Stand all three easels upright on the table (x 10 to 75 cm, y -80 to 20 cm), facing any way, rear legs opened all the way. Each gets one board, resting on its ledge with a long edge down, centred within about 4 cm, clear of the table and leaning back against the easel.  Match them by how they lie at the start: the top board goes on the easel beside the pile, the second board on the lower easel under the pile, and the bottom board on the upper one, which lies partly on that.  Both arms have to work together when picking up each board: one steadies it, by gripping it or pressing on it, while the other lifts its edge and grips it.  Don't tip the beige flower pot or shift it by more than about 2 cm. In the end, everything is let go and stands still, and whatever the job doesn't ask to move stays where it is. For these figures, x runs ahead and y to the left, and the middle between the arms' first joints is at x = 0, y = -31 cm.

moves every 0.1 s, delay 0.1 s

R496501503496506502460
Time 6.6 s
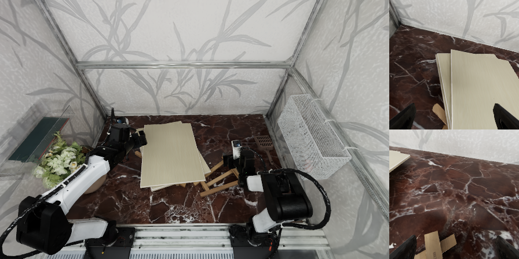C550 R551699375487546588598494517094 L426666379497559581597483515094

R492501506491512504460
R488501508487517506468
R489501508486521507489
R494506502484524506494
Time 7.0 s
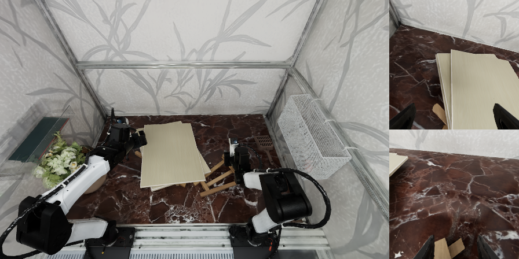C550 R546697378492550586599499510047 L426666379497559581597483515094

R496511497482525506500
R498513493480526505500
R498513490480526505500
R499512485481526505500
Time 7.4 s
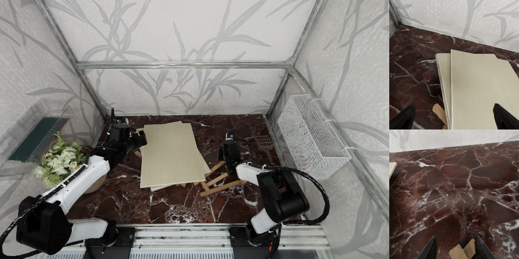C550 R542696380504560580599506490044 L426666379497559581597483515094

R500511481481527504500
R501511478481527504500
R501509476482527504500
R503509473482527503500
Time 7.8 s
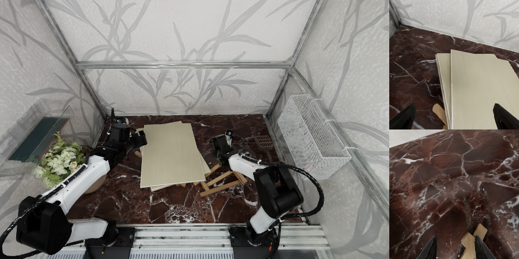C550 R538697378515572568594511467044 L426666379497559581597483515094

R503510471482526503500
R503511470482526502500
R503512470483525501500
R505510474486519499500
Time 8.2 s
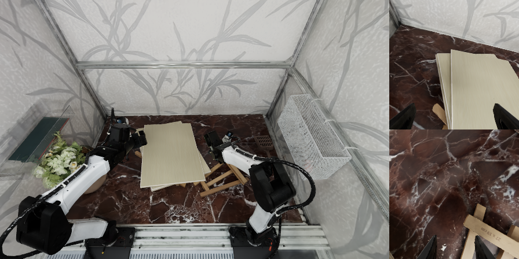C550 R535698374522582553583512445044 L426666379497559581597483515094

R506508476488517498500
R507506479489515498500
R504506481490514498500
R503505482490511498500
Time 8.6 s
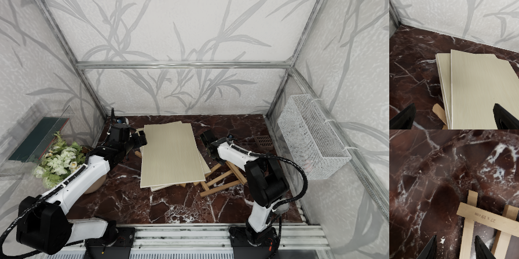C550 R535700370527587542572510432044 L426666379497559581597483515094

R502506482490510498500
R500505481490510499500
R501504483491508499500
R502503485492506498500
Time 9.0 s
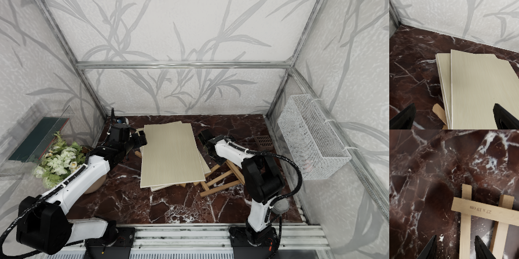C550 R534701368529589534565508424044 L426666379497559581597483515094

R503502487493503497500
R503502489494502496500
R503502490495500496500
R503501490495500496500
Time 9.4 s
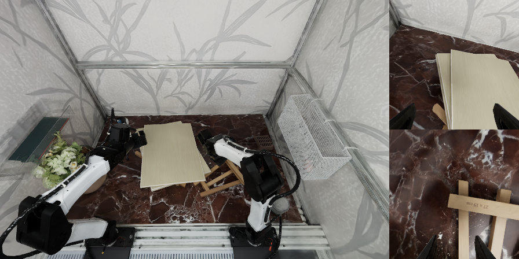C550 R534701367530590531562507422044 L426666379497559581597483515094

R503500492496500497500
R503500494497500497500
R503500496
R502500498
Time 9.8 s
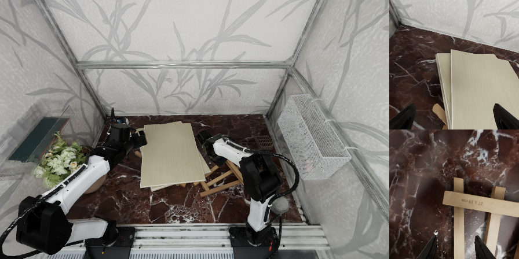C550 R534702365531591528562503422044 L426666379497559581597483515094

hold
hold
R501499502
R501499502
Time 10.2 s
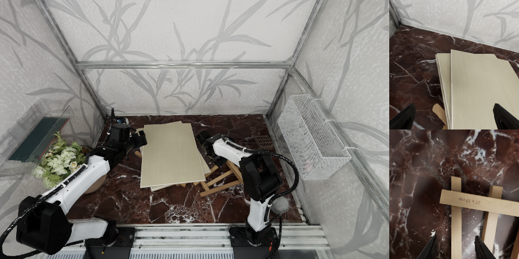C550 R534702364532591527562501422044 L426666379497559581597483515094

hold
hold
hold
R499512501
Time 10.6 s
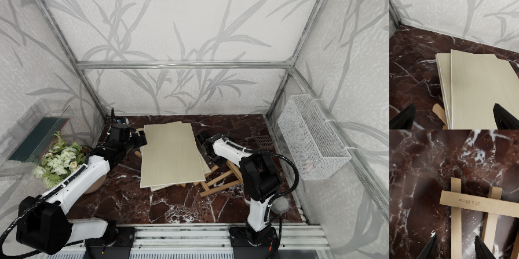C550 R534702364533591527562501422044 L426666379497559581597483515094

R499524500501500501500
R500532499
R501536497500500502500
R502530501
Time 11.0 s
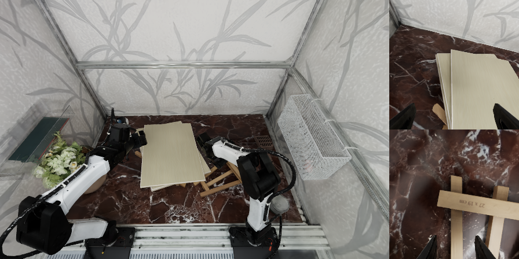C550 R535709364533590527562501422044 L426666379497559581597483515094

R503525505
R504522507
R506522506
R506517503
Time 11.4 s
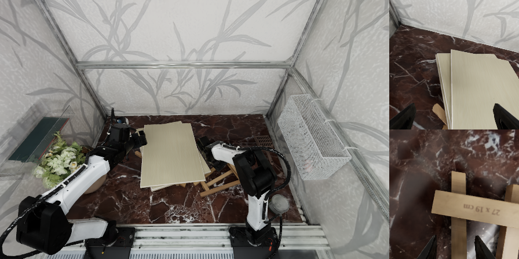C550 R535714366532590529562503422044 L426666379497559581597483515094

R504512499
R502507498
R502507496
R503507495498500501464 L514499500502507498460
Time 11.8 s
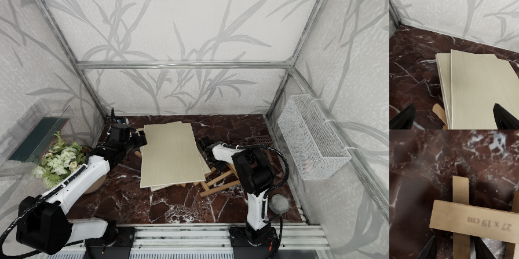C550 R536716367532590530561504421044 L426666379497559581597483515094

R503507494497500501464 L528498501505514496460
R501505495497499501481 L539497501507520494471
R500505496498500501491 L546493501510524493491
R504496490498500502491 L549487502512526492495
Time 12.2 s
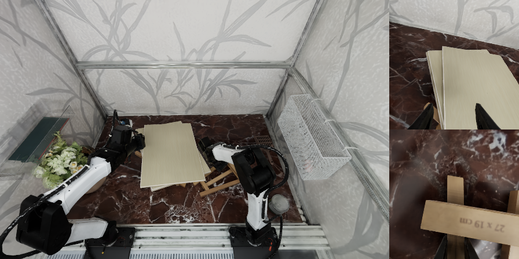C550 R536717367532590529562503422018 L432669378507558581598480505049

R508488483498500502491 L550484502513527491500
R514483471497501503490 L546482501513525492500
R518478463497502504490 L542484501512522493500
R519474461497502505490 L539487500511520494500
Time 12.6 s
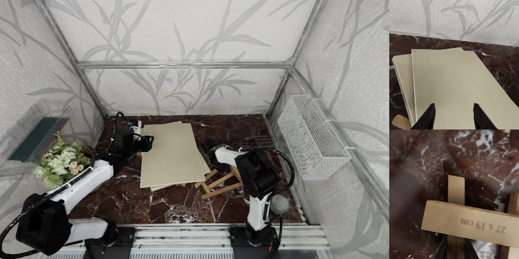C550 R539716361530591527563502422018 L444668378530550581594473481047

R513476475500502503490 L529490500508515496500
R511473479500503507490 L531491499508517495500
R512472476500505510490 L535491498509519494500
R511474477499504510490 L532492498509517495500
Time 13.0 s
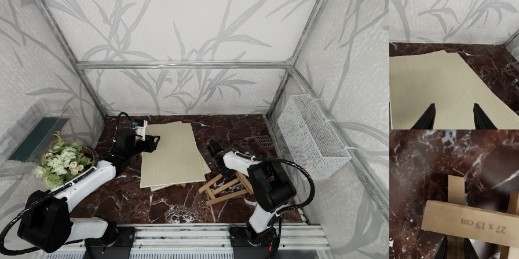C550 R543711351525594524560504420018 L453666378545543578589470466047

R508471483499506513490 L536493496509520494500
R503473490499508517490 L540490495511522494500
R499473494498510520490 L545488494512525492500
R496471499499511522490 L549489491513527492500
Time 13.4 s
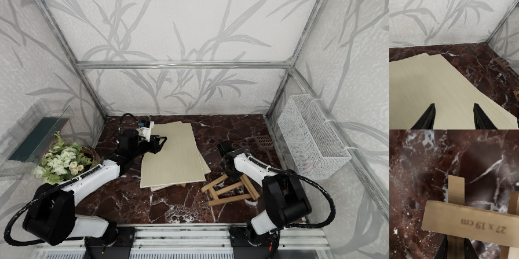C550 R547705346514597521553511416018 L462666377560537571580467450047

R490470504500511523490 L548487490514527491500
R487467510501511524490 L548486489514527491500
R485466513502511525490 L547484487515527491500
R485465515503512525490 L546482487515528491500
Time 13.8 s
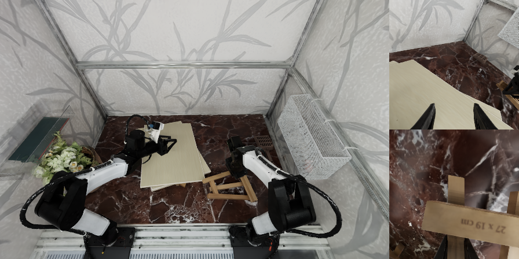C550 R547701347496598517538518409013 L475668374577527557563466431047

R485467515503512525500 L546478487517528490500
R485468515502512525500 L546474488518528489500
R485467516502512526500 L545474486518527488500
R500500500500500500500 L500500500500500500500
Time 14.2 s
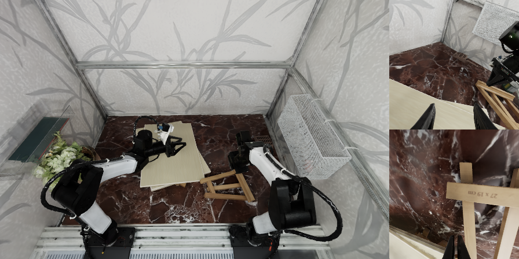C550 R544695351476595520520525405004 L488668371591517538541468415047

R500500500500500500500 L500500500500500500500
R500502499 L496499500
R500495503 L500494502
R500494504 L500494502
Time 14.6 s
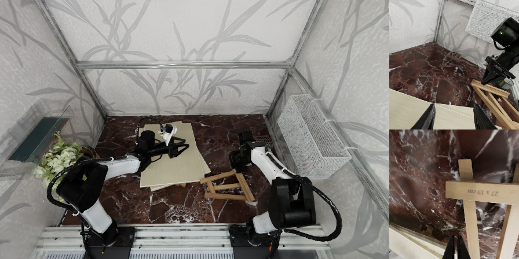C550 R544696350473595519517524404004 L490669370592516534538467413047

R500494504 L500495502
R499498501501497493540 L500494502
R498502499501495486540 L500495502
R498505497500493480522 L500495502
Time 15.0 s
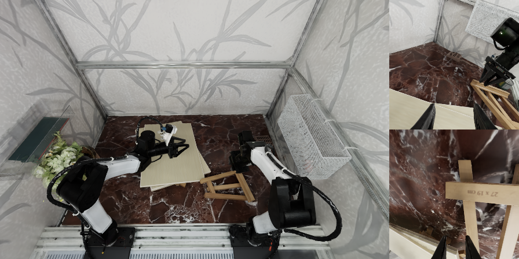C550 R544696350475595519519524405033 L490669370592516534538467413047

R500506496499492477500 L500495502
R504506497499494475500 L500495502
R506504498500495475500 L500495502
R507501500502496478500 L500496502
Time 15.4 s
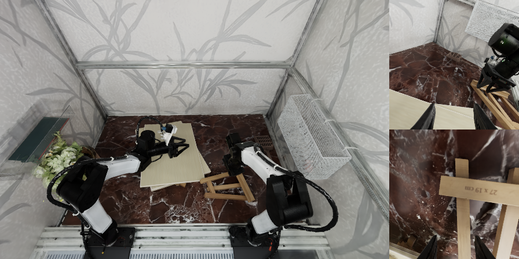C550 R542701348493599514533515407044 L491669370593516534538468413047

R507498501502498481500 L500498501
R509504505502500486500
R509510506502501490500
R508514508503501494500
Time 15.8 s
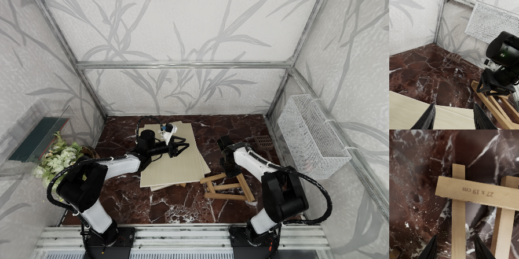C550 R543704347508599512540508409044 L491668370593516534538468413047

R506516508503501496500
R506516508503501497500
R505516509503501497500
R505509508503500497500
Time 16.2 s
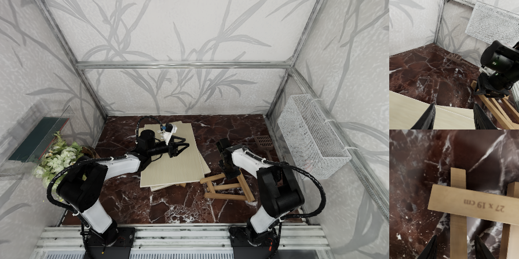C550 R543710348510599513540508408044 L491668370593516535538468413046

R504503507503500498500
R504498506503500498500
R504498504502500497500
R504498502501500497464
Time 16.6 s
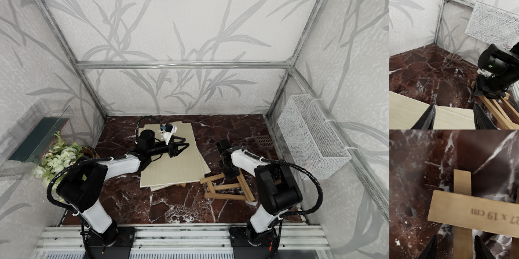C550 R543711349509599514539509408044 L491668370593515535538468413046

R505498501501500497464
R504498501501500498481
R503498501501500498491
R503498501501500498491
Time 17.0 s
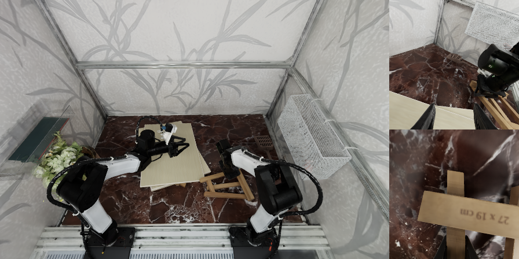C550 R544711349511598514539509409018 L491668370593515535538468413046

R502498501501500499491
hold
hold
hold
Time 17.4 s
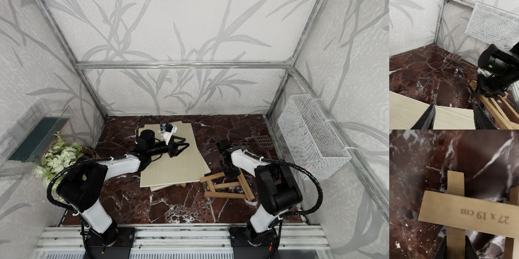C550 R544711349512598515540509409018 L491668370593515535538468413046

hold
R500490500
R500480499
R499466500500503506490
R497453504501507511490
R496459505501506512490
R492466502500508516490
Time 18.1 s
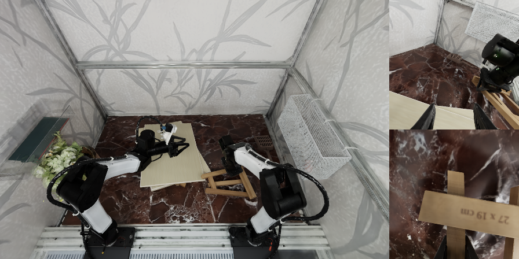C550 R546703351510598516536512407018 L491668370593515535538468413046

R490473498498509520490
R487472501498511524490 L511497495503507497500
R485468506501513526490 L522494490506513495500
R483467509502513528490 L532492485509519492500
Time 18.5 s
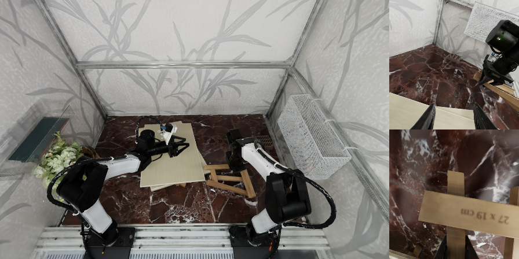C550 R546695352495599516522517404018 L492667370594513532534469411046

R482468509502513528490 L536492482510522491500
R482468509502512529490 L539490477511524491500
R481467511503512529490 L538487475511524490500
R481465511503512530490 L537486474511524490500
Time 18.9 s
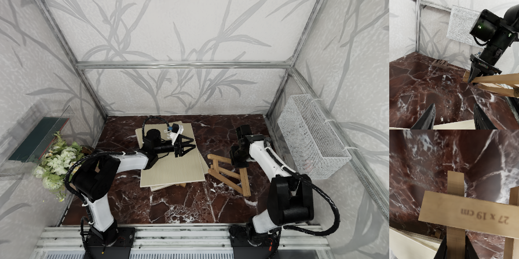C550 R546690354479596519507521402018 L501666367599504515516476404046

R481463513504512530490 L535488473511524490500
R481461514504512531490 L534490473510524491500
R482461514505511530490 L531493473509522492500
R482464513505508525490 L523495478507517494500
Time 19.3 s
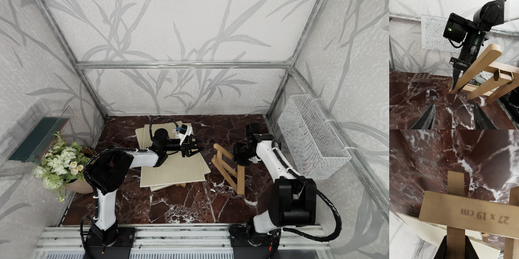C550 R545685356462589524488521403018 L512662361599493492491487401046

R483465513505506522490 L519497480505514495500
R484467513505505520490 L516499483504512497500
R486468513506505519490 L516501486503511497500
R487469512506504518490 L515503487502510498500
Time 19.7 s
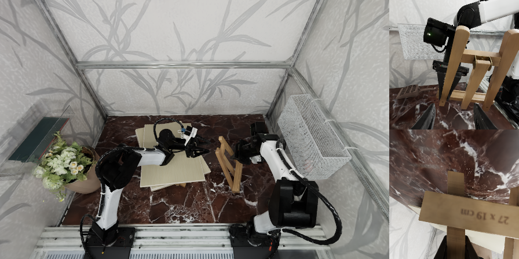C550 R544681358452583528477519404018 L517659356597488477477497403046

R488472510505503516490 L512505490500508499500
R487473509505502515490 L510506491499507500500
R487473509505502514490 L510505491499506500500
R488472509506502514490 L511505491499506501500
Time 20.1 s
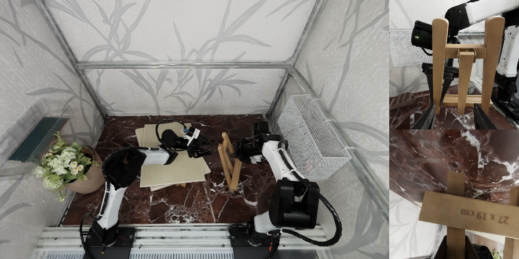C550 R544679359447579531472518406018 L520658354594486469469503405046

R489472509506502514490 L513506491499506501500
R490473508506502513490 L512507492498505501500
R489475507505501512490 L509509495497504502500
R489478506505500510490 L507511497495502502500
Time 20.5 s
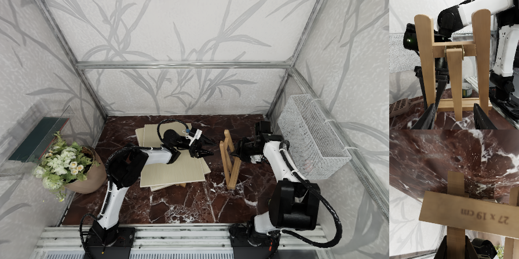C550 R543677360445576533467517407018 L522657352592485464464507407046

R489479505505499510490 L506510498495501502500
R489479505505499509490 L505509498495501502500
R490480504505498509490 L506509499495501503500
R491482504504498508490 L505508499496500502500
